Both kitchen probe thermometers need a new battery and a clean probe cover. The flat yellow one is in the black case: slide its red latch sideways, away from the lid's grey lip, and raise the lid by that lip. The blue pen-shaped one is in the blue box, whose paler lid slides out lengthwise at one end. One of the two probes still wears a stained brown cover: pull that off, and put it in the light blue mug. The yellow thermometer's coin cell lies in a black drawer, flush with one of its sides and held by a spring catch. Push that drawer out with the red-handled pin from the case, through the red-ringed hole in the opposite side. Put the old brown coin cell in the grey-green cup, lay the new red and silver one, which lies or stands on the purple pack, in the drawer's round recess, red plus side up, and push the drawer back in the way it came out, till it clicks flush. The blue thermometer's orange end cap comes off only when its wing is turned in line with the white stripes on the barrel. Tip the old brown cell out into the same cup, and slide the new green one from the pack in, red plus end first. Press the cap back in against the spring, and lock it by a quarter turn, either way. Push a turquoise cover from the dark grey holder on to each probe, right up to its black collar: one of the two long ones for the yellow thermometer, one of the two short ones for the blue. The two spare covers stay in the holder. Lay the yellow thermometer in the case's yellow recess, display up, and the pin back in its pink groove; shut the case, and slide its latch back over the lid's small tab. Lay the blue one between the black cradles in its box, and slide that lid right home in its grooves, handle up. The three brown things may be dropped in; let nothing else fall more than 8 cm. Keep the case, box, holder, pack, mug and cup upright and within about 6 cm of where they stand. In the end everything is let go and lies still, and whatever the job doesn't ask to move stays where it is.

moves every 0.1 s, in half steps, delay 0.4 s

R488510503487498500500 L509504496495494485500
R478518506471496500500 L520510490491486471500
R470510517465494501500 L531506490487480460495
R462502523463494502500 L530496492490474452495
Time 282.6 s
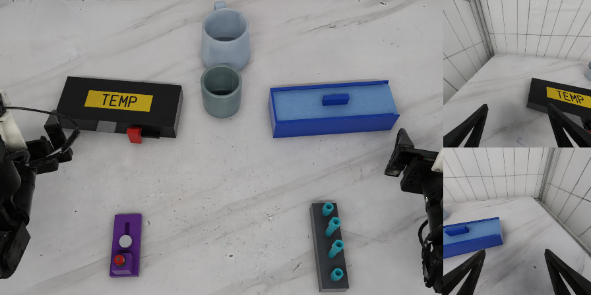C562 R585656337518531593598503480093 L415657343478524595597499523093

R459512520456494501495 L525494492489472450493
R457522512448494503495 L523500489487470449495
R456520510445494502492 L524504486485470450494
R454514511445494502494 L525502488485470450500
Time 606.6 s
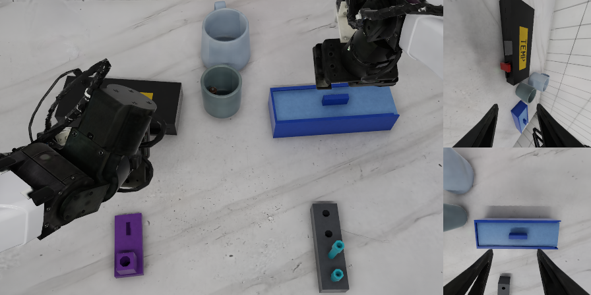C562 R550647359498596529600501505069 L472648332501572569505431572060

hold
hold
hold
hold
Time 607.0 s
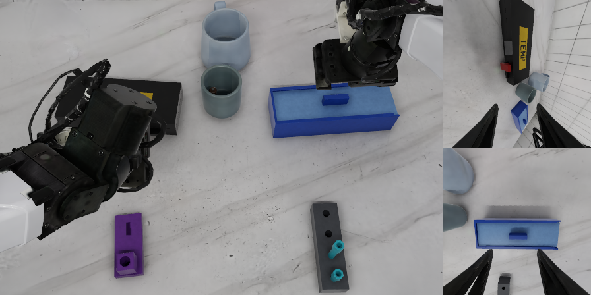C562 R550647359498596529600501505069 L472648332501572569505431572060

done
